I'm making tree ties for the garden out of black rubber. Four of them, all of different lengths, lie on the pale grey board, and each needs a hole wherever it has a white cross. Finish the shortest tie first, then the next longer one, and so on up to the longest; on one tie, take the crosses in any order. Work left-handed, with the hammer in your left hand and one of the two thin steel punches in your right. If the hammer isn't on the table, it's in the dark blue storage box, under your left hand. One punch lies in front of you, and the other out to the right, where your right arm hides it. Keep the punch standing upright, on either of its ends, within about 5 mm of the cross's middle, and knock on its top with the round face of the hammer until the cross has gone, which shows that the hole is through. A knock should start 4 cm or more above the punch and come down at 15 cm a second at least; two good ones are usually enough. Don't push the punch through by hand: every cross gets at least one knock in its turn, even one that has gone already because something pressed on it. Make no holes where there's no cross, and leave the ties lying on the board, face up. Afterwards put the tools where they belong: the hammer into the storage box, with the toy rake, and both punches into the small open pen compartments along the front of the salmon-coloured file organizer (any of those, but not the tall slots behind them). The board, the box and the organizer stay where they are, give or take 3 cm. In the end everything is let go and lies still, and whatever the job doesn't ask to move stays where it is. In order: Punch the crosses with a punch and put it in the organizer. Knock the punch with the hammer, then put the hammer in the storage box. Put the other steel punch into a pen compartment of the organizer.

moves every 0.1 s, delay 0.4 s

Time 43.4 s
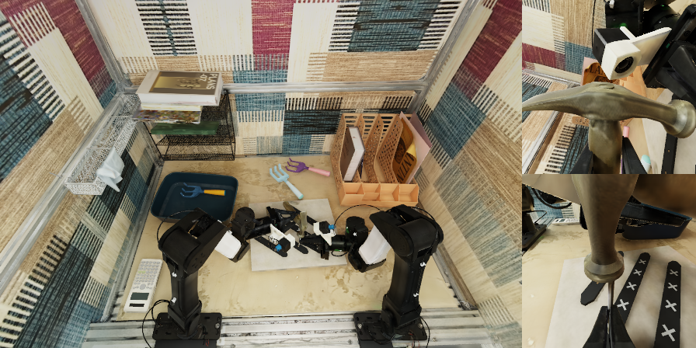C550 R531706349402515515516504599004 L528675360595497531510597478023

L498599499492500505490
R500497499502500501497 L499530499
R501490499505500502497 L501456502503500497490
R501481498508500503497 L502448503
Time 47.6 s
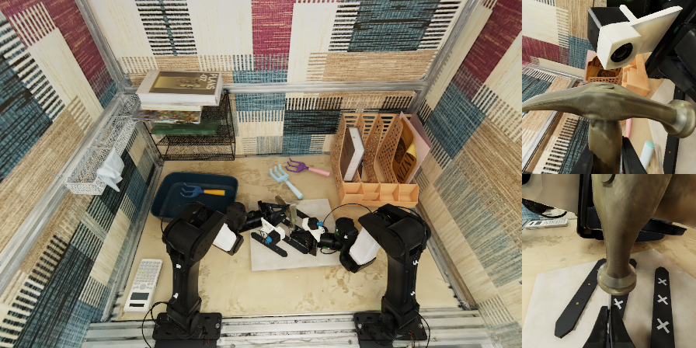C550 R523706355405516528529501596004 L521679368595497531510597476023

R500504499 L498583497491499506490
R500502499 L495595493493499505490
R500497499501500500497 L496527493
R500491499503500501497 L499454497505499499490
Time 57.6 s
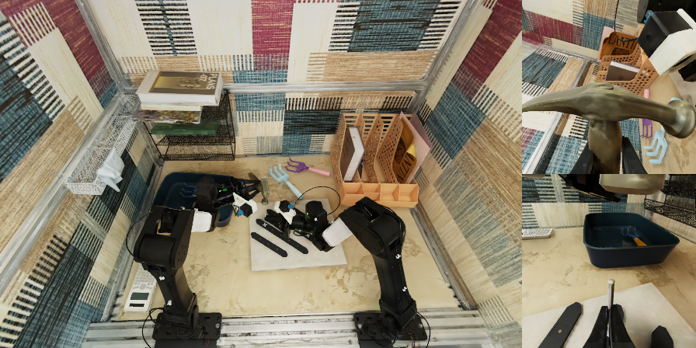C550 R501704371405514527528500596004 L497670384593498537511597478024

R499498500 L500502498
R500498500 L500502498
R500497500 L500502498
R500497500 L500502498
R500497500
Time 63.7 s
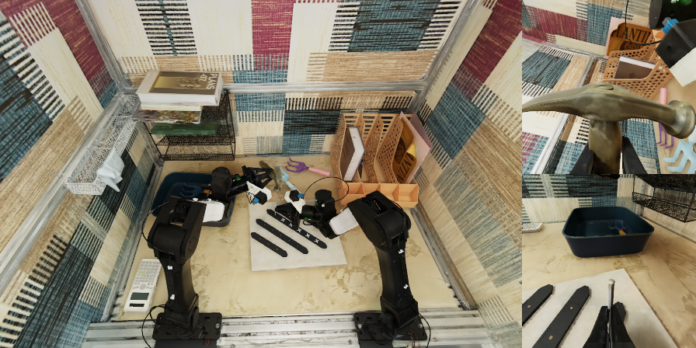C550 R511706382405517527528501596004 L508667395591494541514598484024

R501478498507500503497 L499444495
R502465496510500505497 L499435496
R509463490511500504497 L507454492
R517464484511501504497 L514483487496501501490
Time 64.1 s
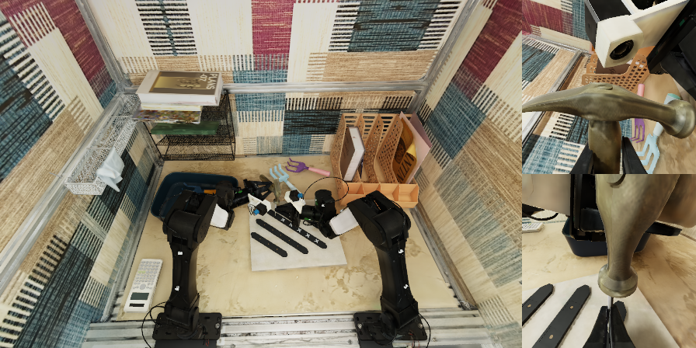C550 R511706382405517527527502596004 L508684395591498541513596477024

R522481482506500502497 L520507482494501502490
R523497482502500500497 L521515480494500502490
R515508488499499499497 L511514485496499502490
R507510492499499498497 L502512491497498501490
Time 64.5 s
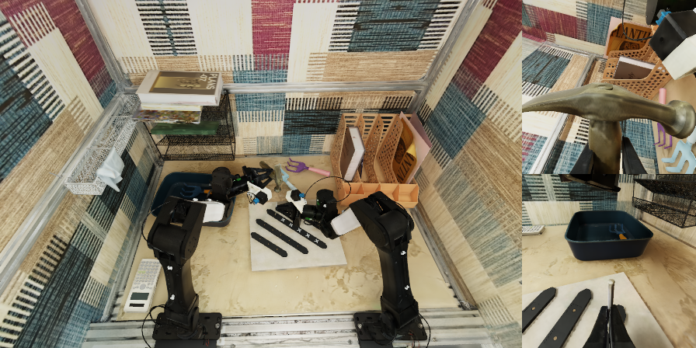C550 R513701380405514528528498596004 L509665394591494540514597482024

R500503495 L496506497
R500503495 L494504498
R500502495 L495502498
R500502495 L495502497
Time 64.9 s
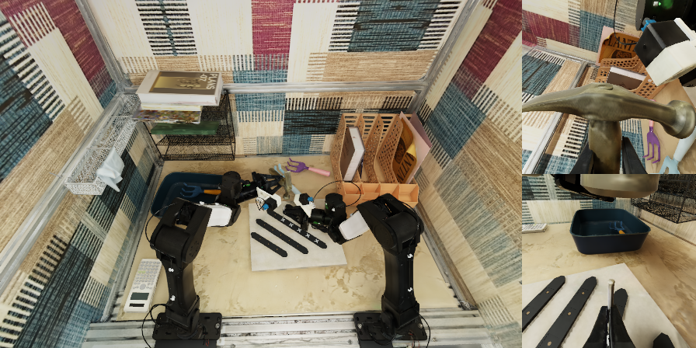C550 R519703377406516529529500596004 L516670389592498538512597477024

R500502495 L496502497
R500502495 L496502497
R500502495 L496501497
R500502495 L497498498
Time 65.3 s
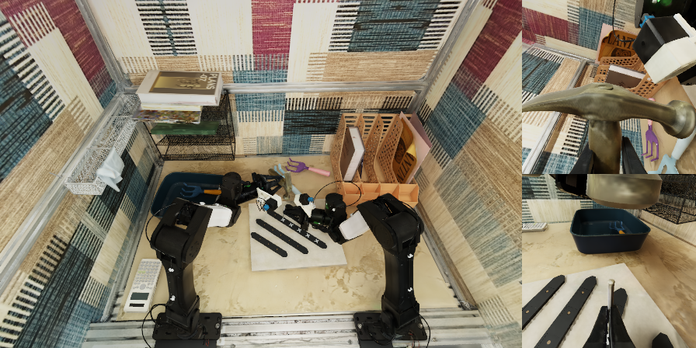C550 R519703377406516529529499596004 L516670389592498540512597477024

R500502497 L498496499
L499494499
L499494499
L499494499
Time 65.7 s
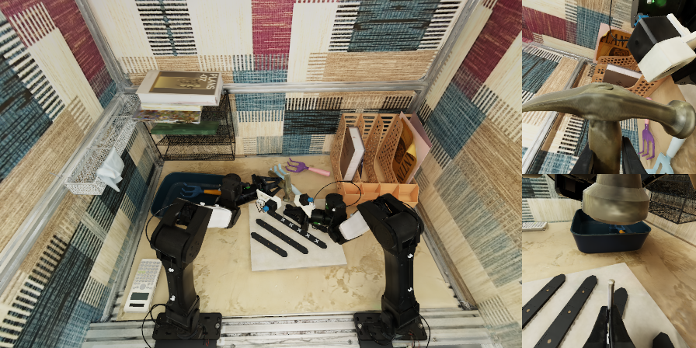C550 R519704377406516528529499596004 L516672388592499540511596475024

L499495499
L500497499
hold
hold
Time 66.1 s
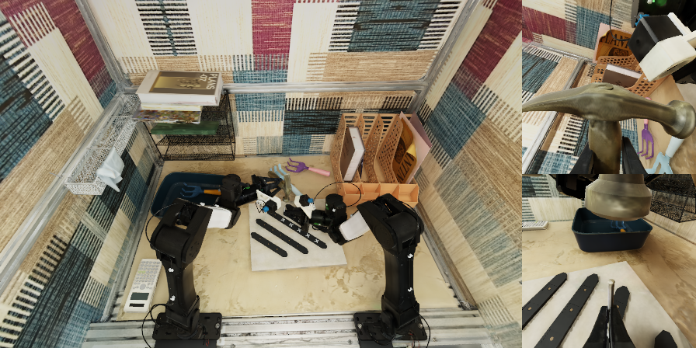C550 R519704376405516528528499596004 L516672388592499540511596476024

hold
R500503500498500500497 L500515500
R500507501497500499497 L500528500
R499507501 L499553499
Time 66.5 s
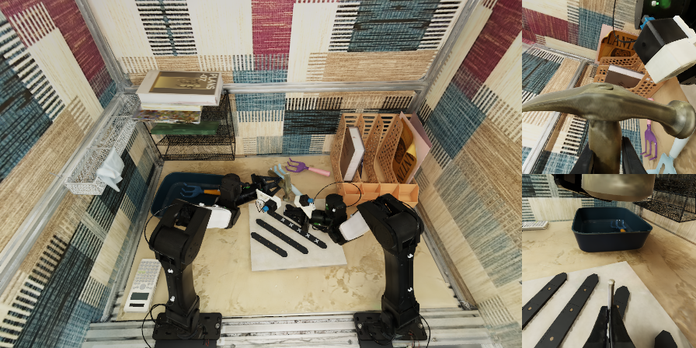C550 R519704376405516528528499596004 L515670388592498540512597477024

R499507501 L498578499
R499504501 L500535501497500501490
R500502502 L501475503
R499499503 L501444503
R499499503 L501436504
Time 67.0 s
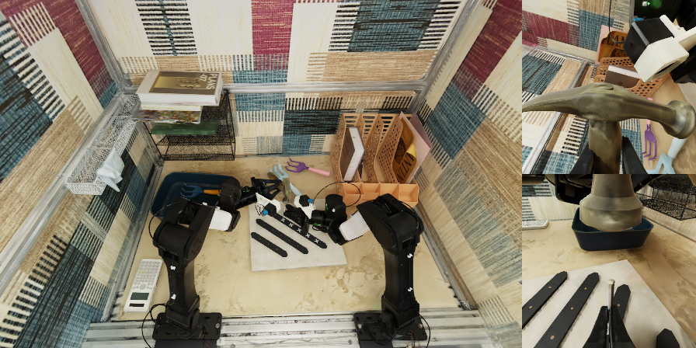C550 R519705376406517528528500596004 L515680387592497540512597479024

R499499502 L502482505
R499499503 L502537505495500503490
R499499502 L501583504491500505490
R499499502 L499602500492500504490
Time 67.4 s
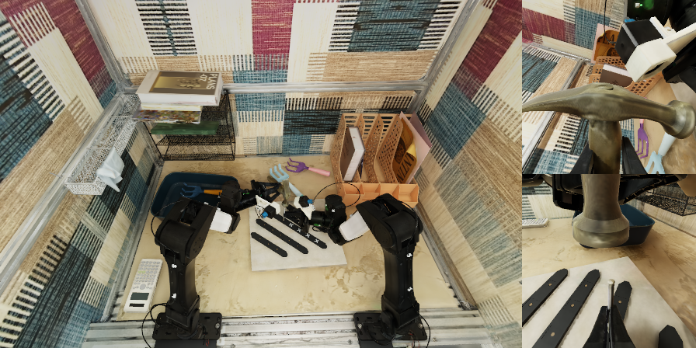C550 R519706376406518528528501596004 L515668387592494540514597481024

R500495501501500501497 L500542501495500503490
R500490500503500502497 L501470503
R501479498506500503497 L502446504
R501469497510500504497 L502440504
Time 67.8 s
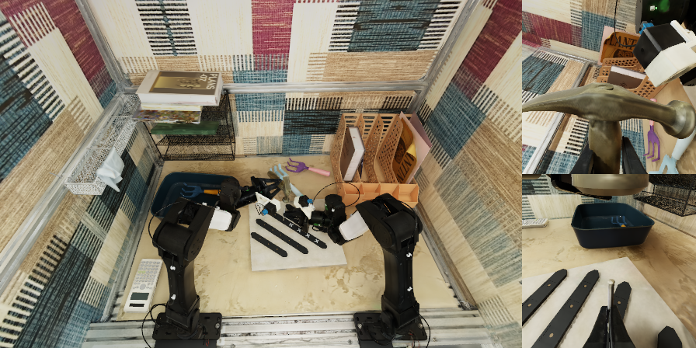C550 R519706376406518528528501596004 L515682387592498540512596476024

R509468490509500504497 L509465500
R517470484509500504497 L517497494495500503490
R521486480505499502497 L523519491493499504490
R524500483501500501497 L528523486494500504490
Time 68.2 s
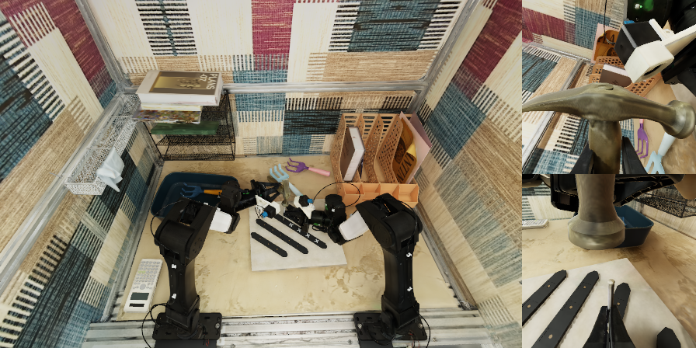C550 R519705377405517528528500596004 L515668387592494540514597481024

R517508489498500499497 L519522490496499503490
R508510493498499499497 L509521498497499503490
R502506496 L502517504498498502490
R502505497 L501514505
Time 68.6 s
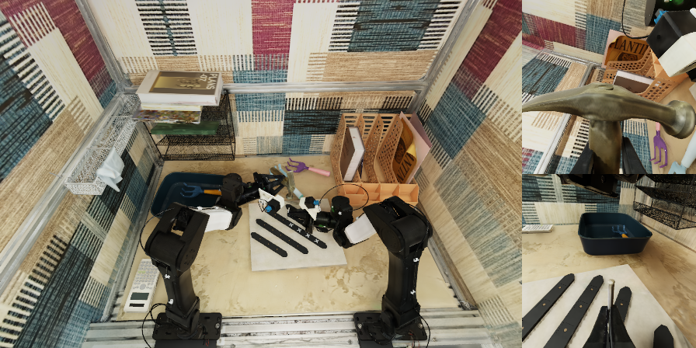C550 R524702372405514529529498596004 L520665384592495539514597480024

R502503497 L501514504
R502501498 L501514504
R502501498 L501514503
R502501498 L502513503
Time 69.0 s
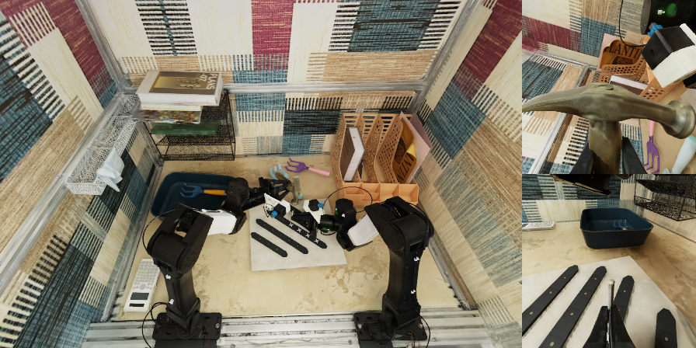C550 R526704371405515528528500596004 L522667382592496540513597478024

R502501499 L501509502
R502501499 L501504501
R502501499
R501501498
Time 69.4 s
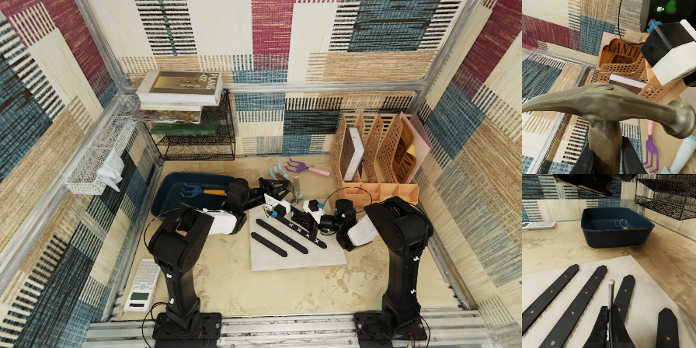C550 R526704371405515527528500596004 L522670383591498540512597477024

hold
hold
hold
hold
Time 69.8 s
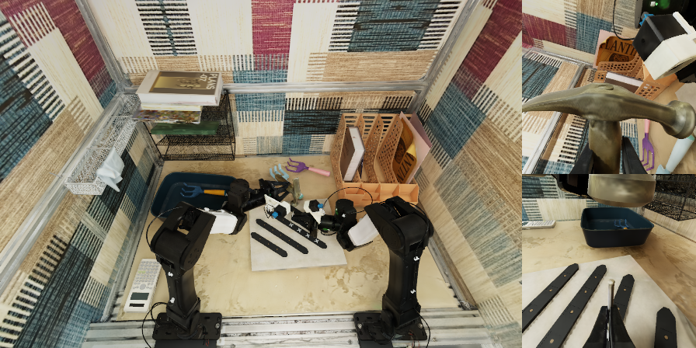C550 R526704370405516527528499596004 L522671383591499541512597477024

R499503501498500499497 L501514499
R499507501497500499497 L501527498
R499507501497500499497 L499552496
R499506501 L497568494
R499504501 L499515496
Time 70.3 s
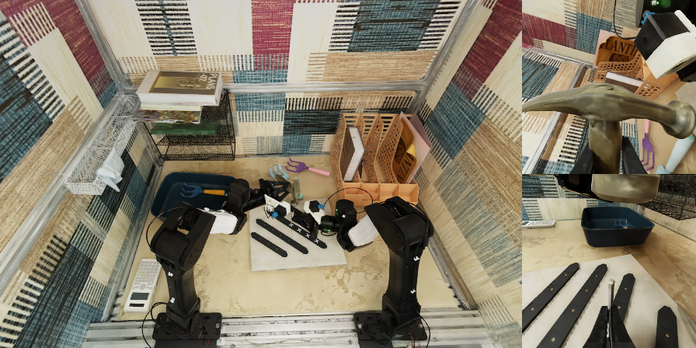C550 R526704370405516527528499596004 L522671383591498541512597478024

R499499502 L501457499
R498499502 L501445500498500503490
R499499502 L501433500
R499499502 L502471501
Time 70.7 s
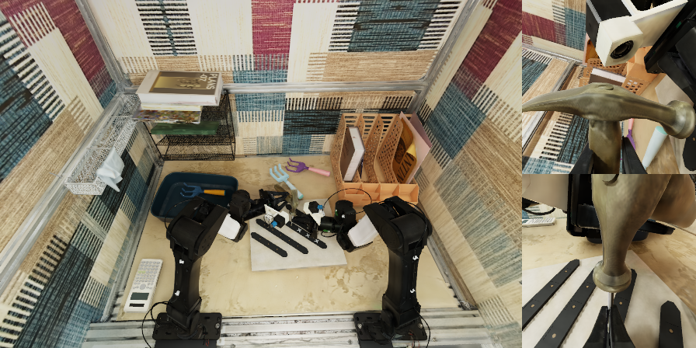C550 R526706370405517527528502596004 L522685382591496540514597479024

R498499502 L502521501
R499499502 L500567498495500503490
L498586495495500503490
R500496499501500500497 L499525496
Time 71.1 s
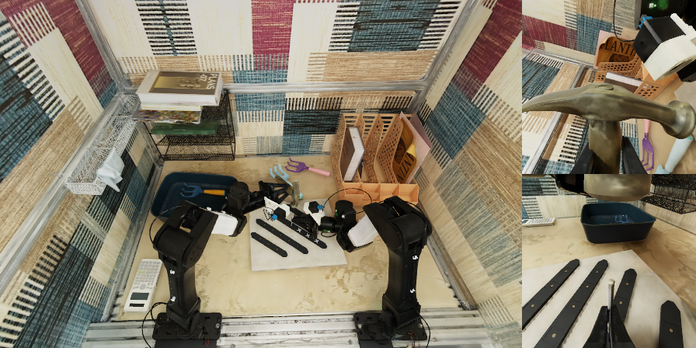C550 R526706370405517527528501596004 L522667383591494540514597482024

R500490499503500501497 L501455500
R500481498507500502497 L501447500
R501471497510500503497 L501438501
R508470490510500503497 L509454496
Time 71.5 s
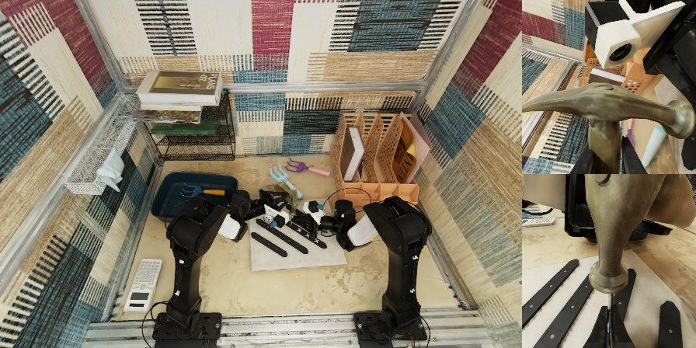C550 R526706371405517527528502596004 L522685382591496540513597479024

R516474484509500502497 L517480490
R522490481504500500497 L523501485495500502490
R524503483500500499497 L525505483496500502490
R516510488498500499497 L514503490
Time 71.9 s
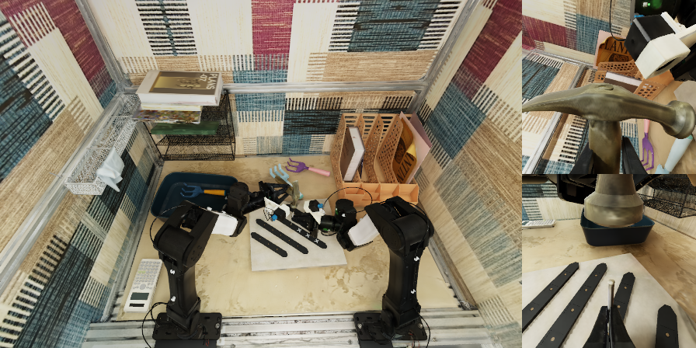C550 R526702370405515528528498596004 L522668383591495541513597481024

R507513493496499499497 L505504496
R502509495 L498504501
R501508496 L497502501
R501504498 L498501501
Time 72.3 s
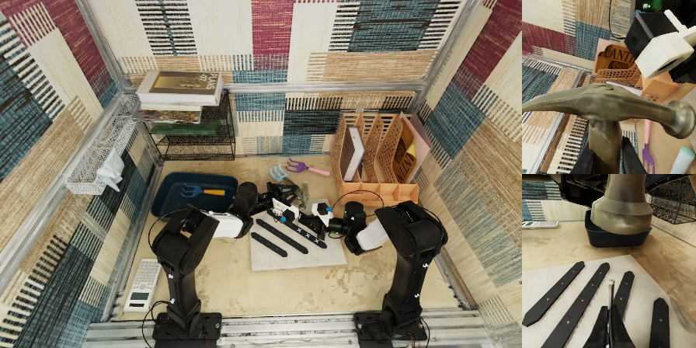C550 R533702366405515529529498596004 L530670377592498539511597478024

R501503498
R501503498
R501503498
R501503498
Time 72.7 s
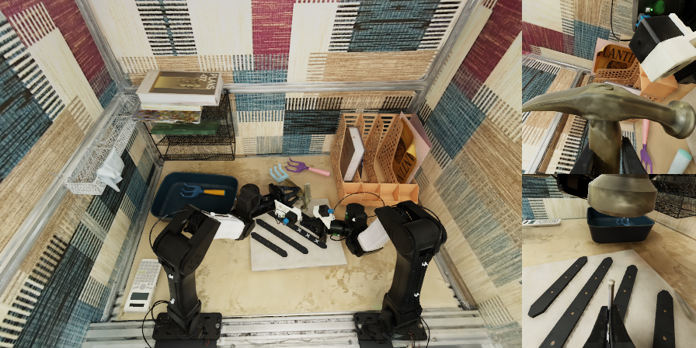C550 R533703365405516527528499596004 L530670377592499540511597477024

R501503498
R501502498
R501502498
R501502499
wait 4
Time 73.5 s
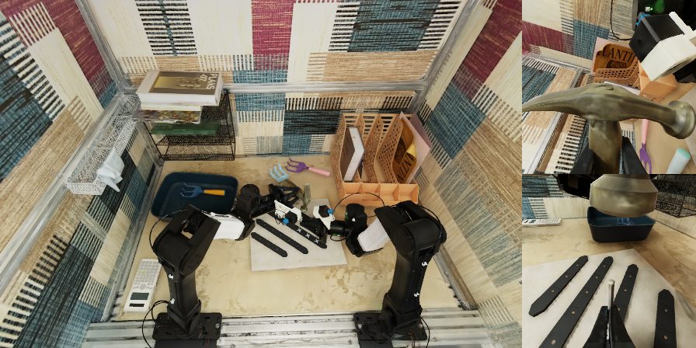C550 R533704365405516527527500596004 L530671377591499540511597477024

R500505500498500499497 L500513499
R500510501497500499497 L500526499
R500509501497500499497 L499551498
R500505502 L497569497
R499502503 L499518499
R499500503 L502456501504500498490
R499500502 L502444502
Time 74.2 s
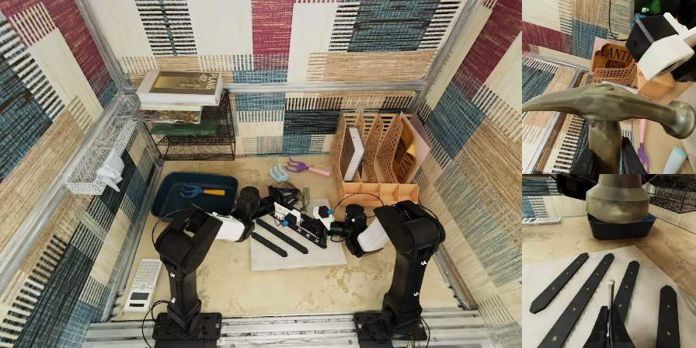C550 R534706364405517527527502596004 L530678377591500540510597476024

R499500503 L502433503
R499500502 L502471504
R499500502 L502522503
L500568500495500503490
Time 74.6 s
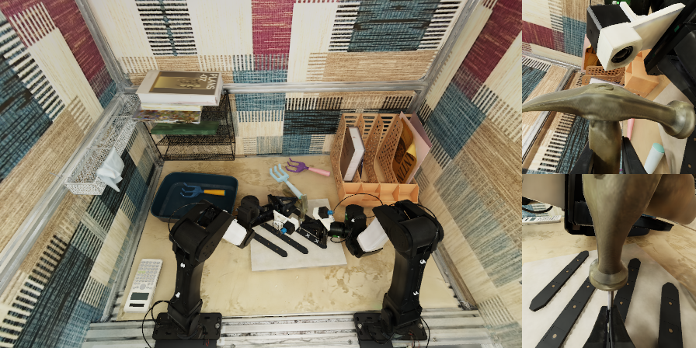C550 R534706364405518527527502596004 L529680376591501541510597476024

L498587497495500502490
R500495501502501500497 L499527498
R500491500503501500497 L502455501503501498490
R501481499507501501497 L502446502
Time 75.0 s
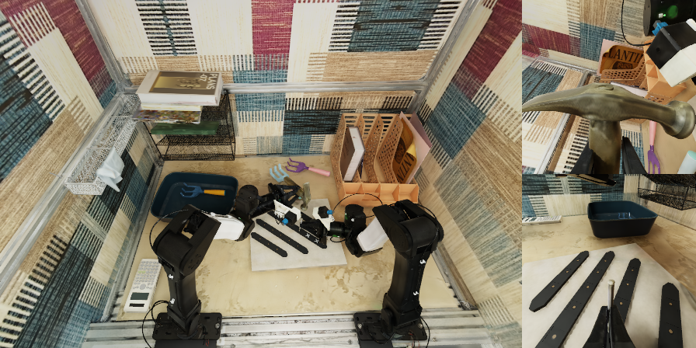C550 R534706365405518526527502596004 L530676377591498541512597479024

R501471497511501502497 L502437502
R509469491512501502497 L510454497
R517474485511501502497 L517482490
R522489482506500501497 L524504485496500502490
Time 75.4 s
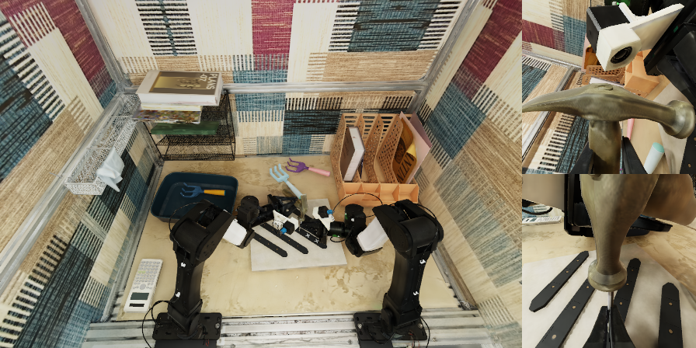C550 R534706365405518526527503596004 L529680376591500541510596476024

R524500482502500500497 L528508482497500502490
R514506486499498500497 L519505489
R506508490498497500497 L509507497
R500503493499497501497 L502507503
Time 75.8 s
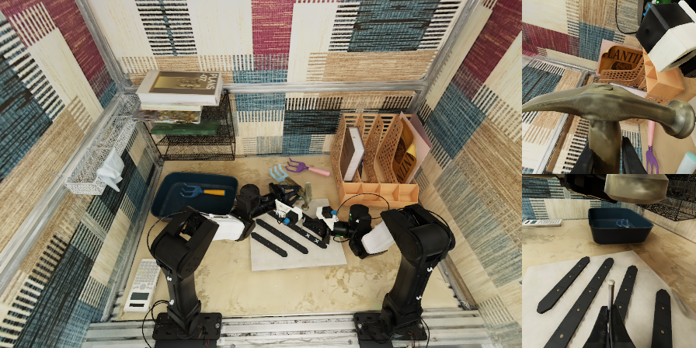C550 R538701362406516530530497596004 L533669375592498540512597478024

R500502494 L500507503
R500498496 L501504502
R500496496 L501503501
R500496496 L501502501
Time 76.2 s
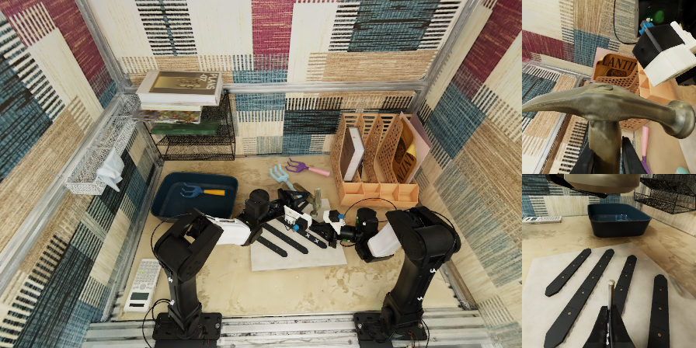C550 R541704360406518529530500595004 L537669371592499540511597477024

R500496497 L502502500
R500497497
R501498498
R501499498 L501498500
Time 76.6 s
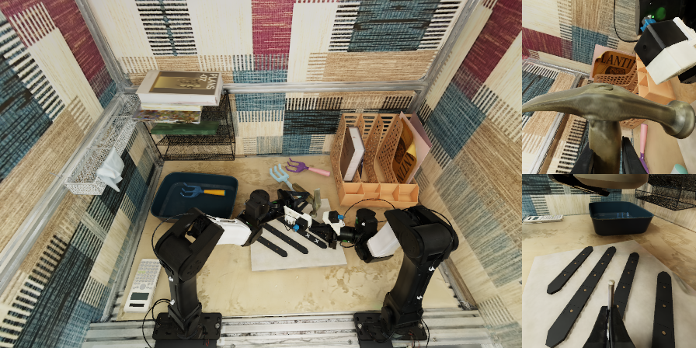C550 R541705360406517528529501596004 L537670372591500541511597477024

L501498499
hold
hold
hold
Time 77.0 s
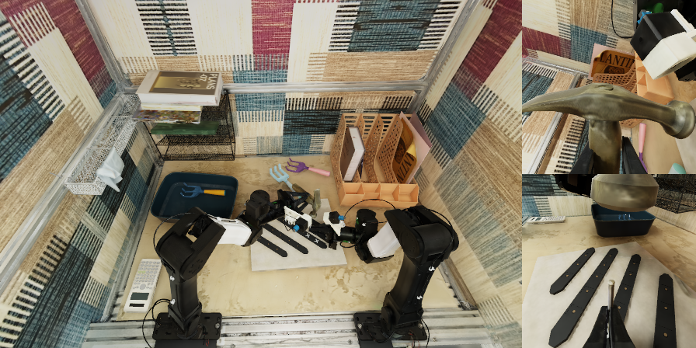C550 R541704359405516528528500596004 L537671372591500541511597477024

hold
R500504501498500499497 L502514499
R500508502496500499497 L502529498
R500508502497500499497 L500553496
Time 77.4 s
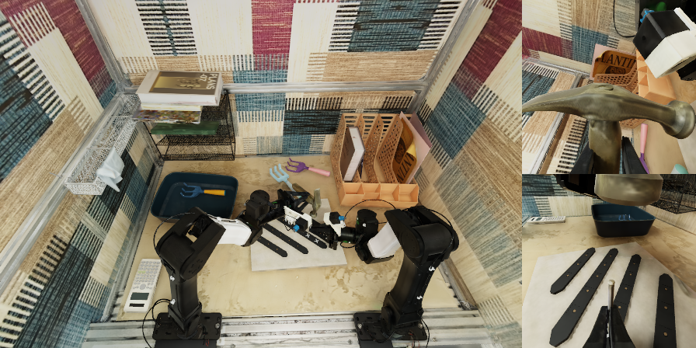C550 R541704359405516528528500596004 L537671372591499541511597478024

R500507503 L496570494
R499506503 L498516496
R499501504 L500459499
R499499504 L501446500498500503490
R499499504 L501434500
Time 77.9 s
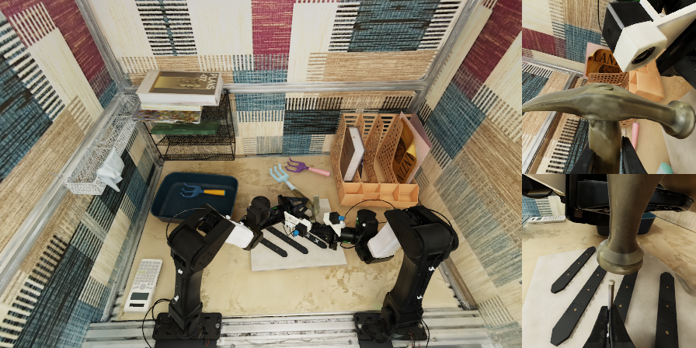C550 R541706358406518527528503596004 L538685371591500541511597476024

R499500503 L501472501
R499501502 L501522501
R499502500 L499567499495500504490
L496587497495500504490
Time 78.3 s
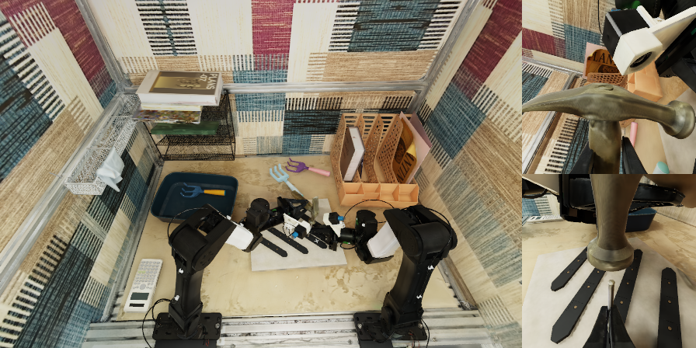C550 R541706359406518528528503596004 L538670371591495541514597481024

R500496499501499500497 L497526497498500502490
R499490499504499501497 L499457500
R500481497508500501497 L500449501498500504490
R500471495512500502497 L500440501
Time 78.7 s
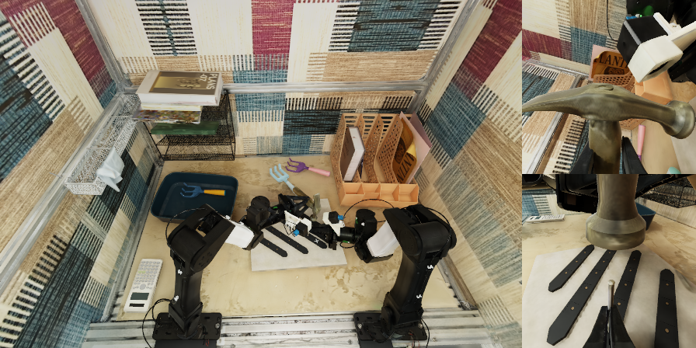C550 R541706359406518528528503596004 L538685371591499541512597476024

R508471489512501502497 L508456497
R515478483510502501497 L515481491497500502490
R521496481502503500497 L521502486495500504490
R522507481498503499497 L523506484496500503490
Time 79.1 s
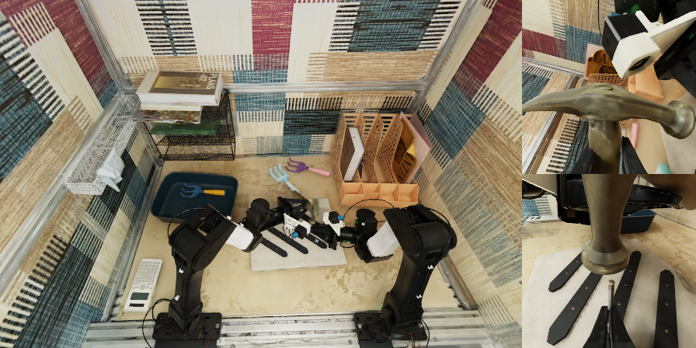C550 R541702359405515528528497596004 L538670371591495541514597481024

R514514488494501499497 L514502493
R507517492492500499497 L506501501
R501512495494499499497 L500501507
R501510496495500500497 L499498507
